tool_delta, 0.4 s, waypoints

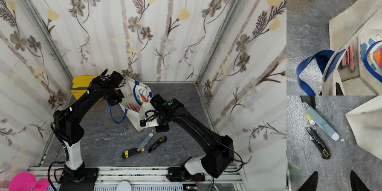R 91 713 345, -13 99 9, -14 -11 98, 52. L -153 690 503, 14 97 22, 86 -23 45, 12. Camera 892, 1 78 63, 100 -1 0

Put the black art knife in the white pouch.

R485452612517490441501 L500500500500500500488
